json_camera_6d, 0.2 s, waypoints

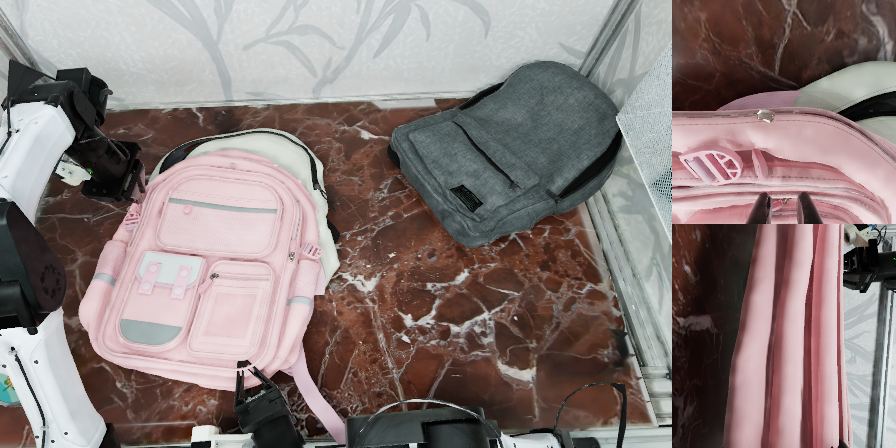R -133 226 706, -46 -70 54, -9 -57 -81, 41. L -352 -53 819, 11 41 90, 16 -90 39, 14. Camera 789, -2 -48 -87
{"right": {"position": [-0.133, 0.226, 0.706], "rotation": [-0.883, 0.423, -0.203, -0.087, -0.573, -0.815], "gripper": 0.041}, "left": {"position": [-0.352, -0.053, 0.819], "rotation": [-0.981, -0.105, 0.165, 0.164, -0.904, 0.395], "gripper": 0.014}}

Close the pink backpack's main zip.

{"right": {"position": [-0.133, 0.226, 0.706], "rotation": [-0.886, 0.417, -0.202, -0.084, -0.573, -0.816], "gripper": 0.001}, "left": {"position": [-0.346, -0.054, 0.835], "rotation": [-0.962, -0.171, 0.212, 0.248, -0.872, 0.421], "gripper": 0.013}}
